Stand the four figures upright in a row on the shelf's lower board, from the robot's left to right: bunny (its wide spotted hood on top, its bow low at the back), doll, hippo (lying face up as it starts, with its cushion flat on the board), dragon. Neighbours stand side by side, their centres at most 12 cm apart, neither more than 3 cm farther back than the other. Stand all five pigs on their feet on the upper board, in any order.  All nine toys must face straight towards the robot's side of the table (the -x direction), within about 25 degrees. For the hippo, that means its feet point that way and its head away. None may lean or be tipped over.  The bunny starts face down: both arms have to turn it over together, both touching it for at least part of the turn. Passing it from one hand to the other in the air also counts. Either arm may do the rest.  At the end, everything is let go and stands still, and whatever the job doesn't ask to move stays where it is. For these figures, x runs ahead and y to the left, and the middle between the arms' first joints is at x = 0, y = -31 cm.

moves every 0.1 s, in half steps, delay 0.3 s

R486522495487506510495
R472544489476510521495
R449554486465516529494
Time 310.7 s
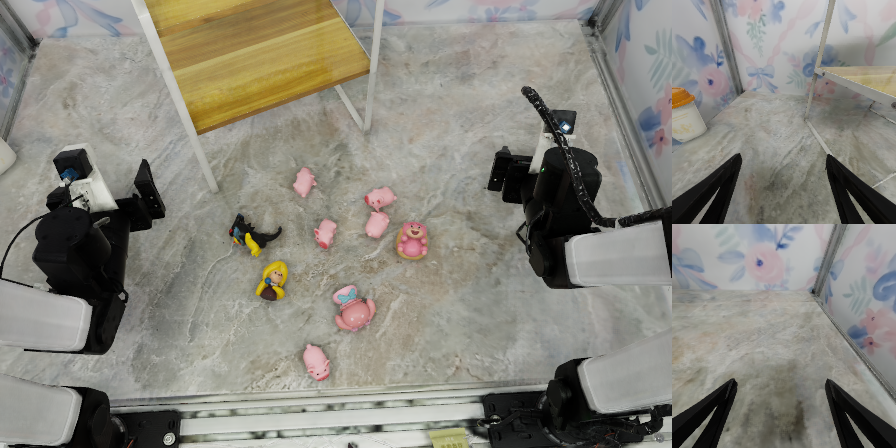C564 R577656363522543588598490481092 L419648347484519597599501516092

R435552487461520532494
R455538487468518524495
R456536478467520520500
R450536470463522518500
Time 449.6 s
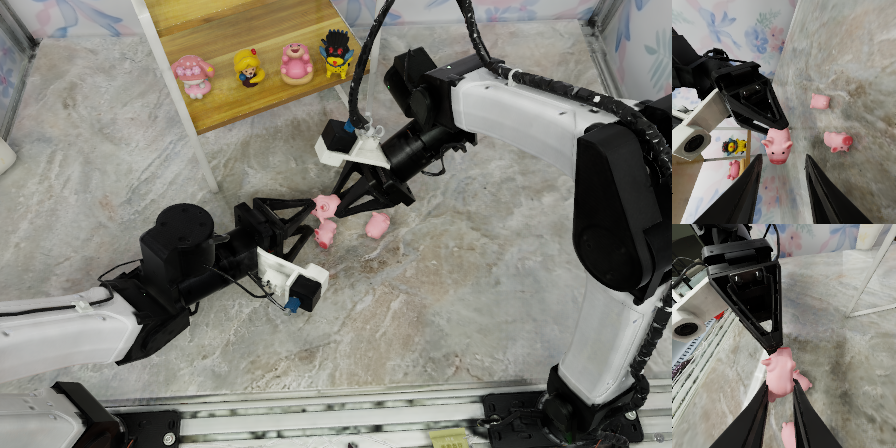C564 R495645327426558466472520594022 L490646324574529561488595469048

L510490507505500496495
L506488505505500496495
L502488503505500496494
L501488502505500496494
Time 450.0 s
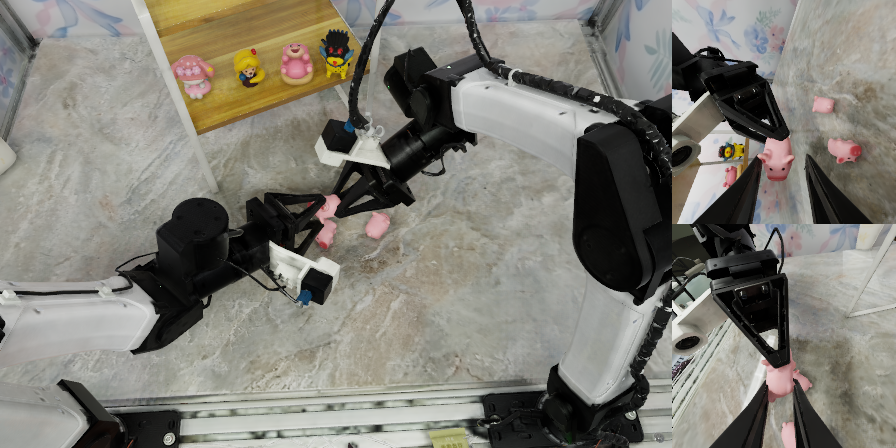C564 R495645327426558466472520594022 L492648326574529561489595469047

L501488502505500496494
L501490502505500496494
L501490502505500496494
L500494500503500498494
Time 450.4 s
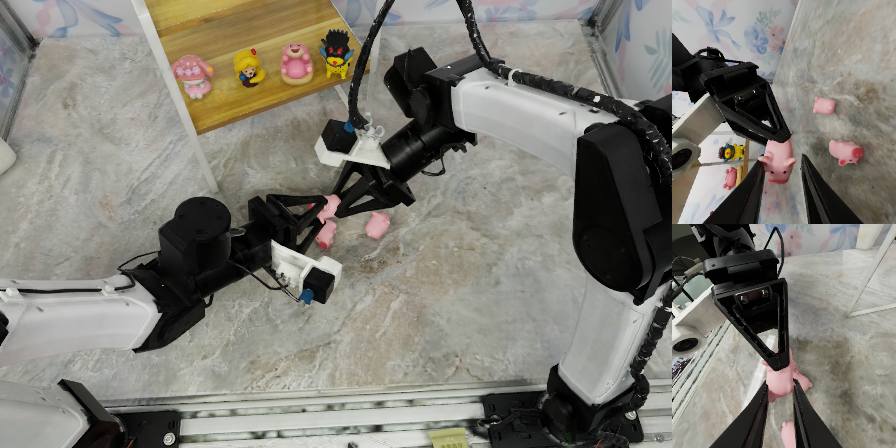C564 R495645327426558466473520594022 L493647327574528561489595470039

L500498500502500499494
L500498500502500499494
L500498500502500499494
L500496500502500499494
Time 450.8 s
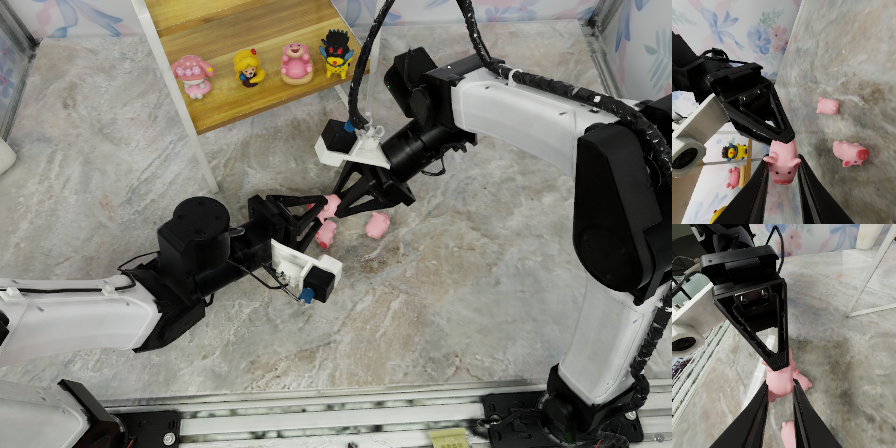C564 R495645327426558466473520594022 L493646327575527561490595471030

L499496498502500499495
L499496498502500499495
R500500500497500500521 L500496497502500499507
R500500500497500500521
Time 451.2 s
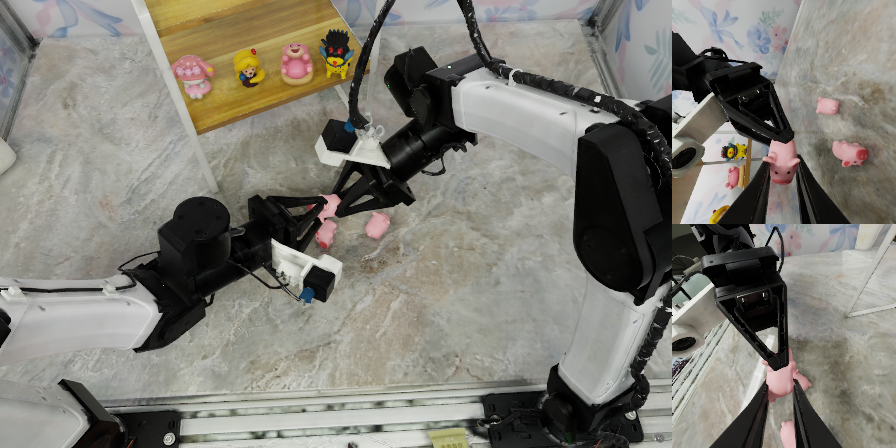C564 R495645327426558467472519594022 L493647327574527561490595471028

R500500500497500500512
L496508498
L496512498
L496510498
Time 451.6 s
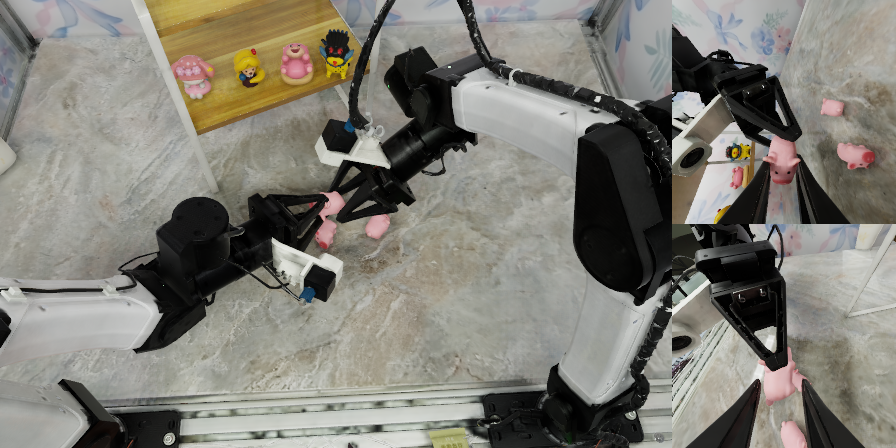C564 R495645327426558466473519594042 L494645327575524562492596473028

R516490501497498500500 L497510500
R530482500 L497508500
R534480499496496498500 L497508500
R532480506 L497508500
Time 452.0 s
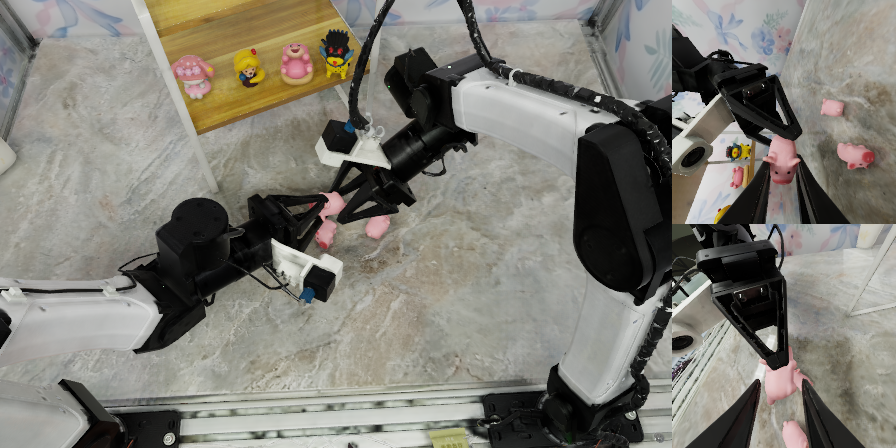C564 R496645327426558466473521594042 L494645327575524562492596473028

R523480507501498502500 L497504500
R517486509
R516494508
R513492510
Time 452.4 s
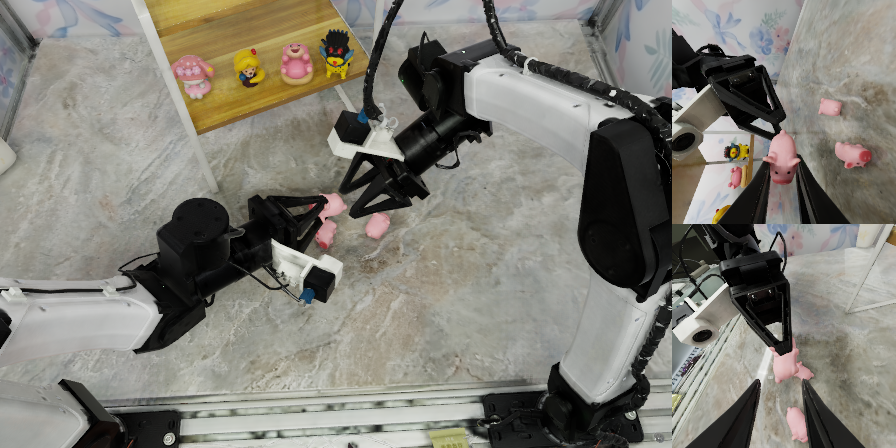C564 R500641328427558465473522594042 L493646327575525561491595472028

R513494513501500502500
R511498512
R510502510
R506502508
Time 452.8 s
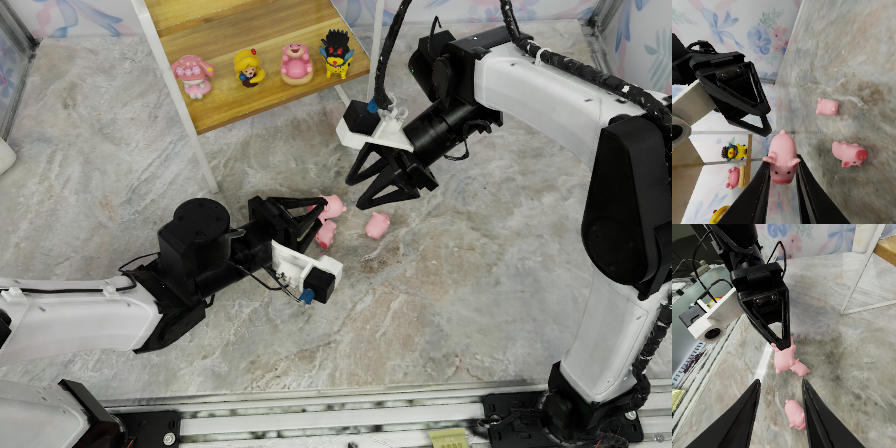C564 R502638329426558466472520594042 L493646327575526561490595471028

R504506505
R502508503
R501510502
R501510504
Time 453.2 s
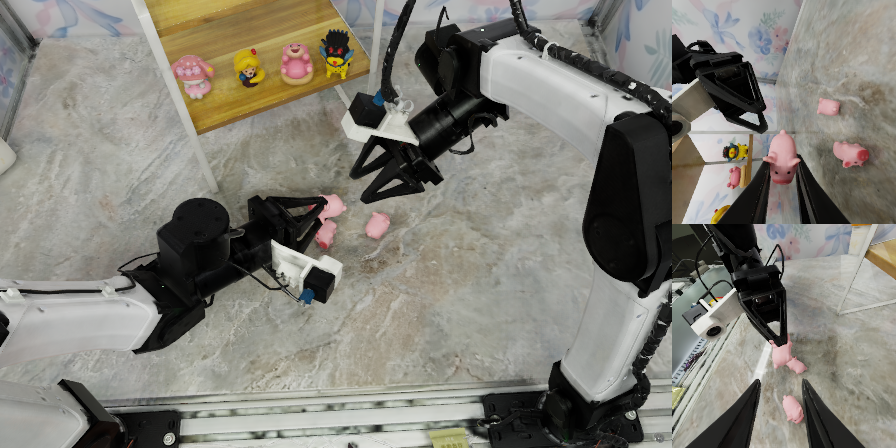C564 R503637330426558467473519594042 L493646327575526561490595471028

R501510504
R501508504
hold
hold
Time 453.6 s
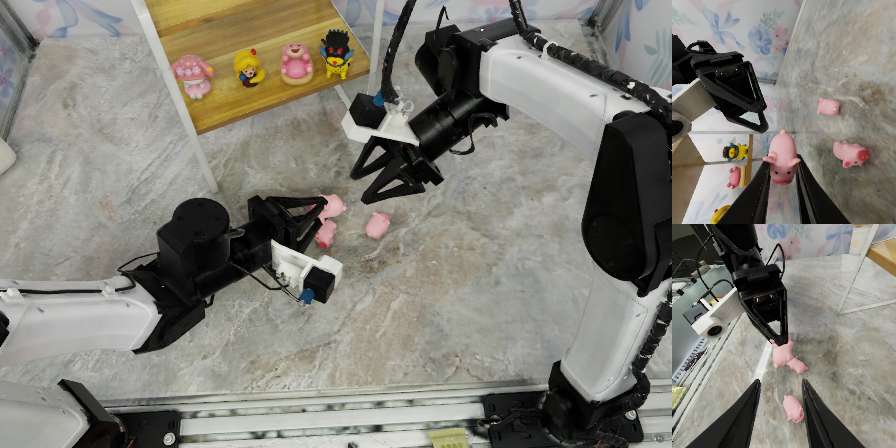C564 R504638330426558466473520594042 L493646327575526561490595471028

hold
hold
hold
R509496508503512498500
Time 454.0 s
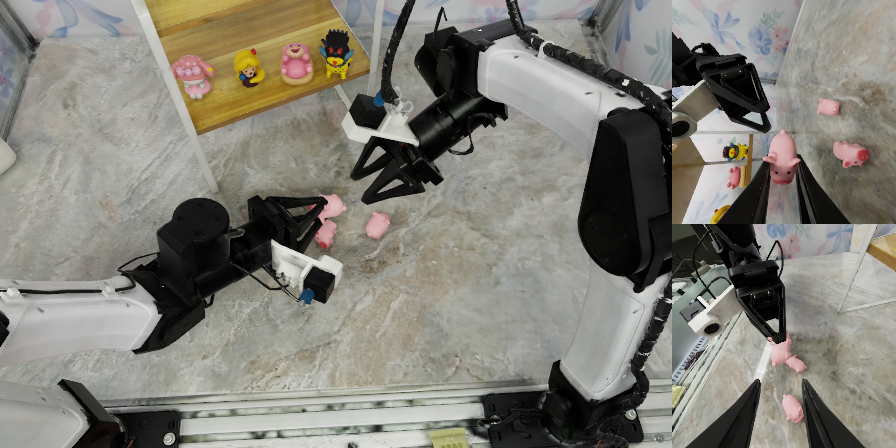C564 R504638331426558466472520594042 L493646327575526561490595471028

R518494517505524496500
R535486519506538495500
R546472518511548494500
R553466517515554493500 L501498514490490497500
R557468515515556493500 L503496530481478495500
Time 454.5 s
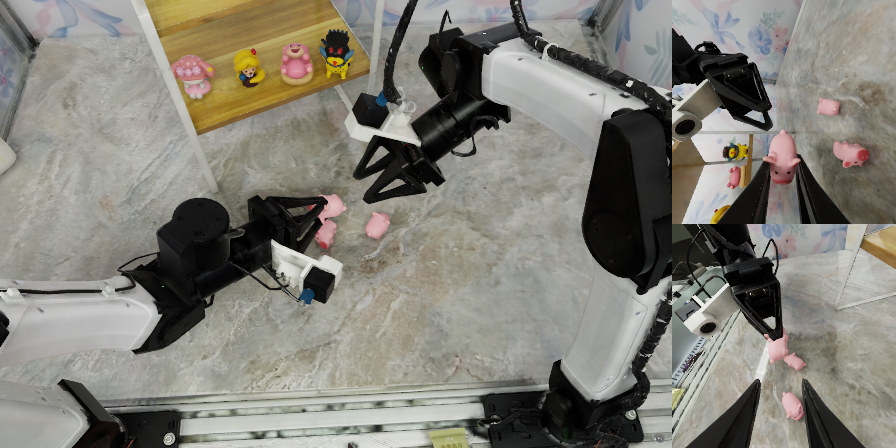C564 R505639332425559469478522595042 L493646327575526561490595471028

R558476514514558492500 L509478548472466486500
R560482512512558493500 L519458561470458480500
R561486511512558493500 L524444565469456476500
R564486512512558493500 L522442561468454474500
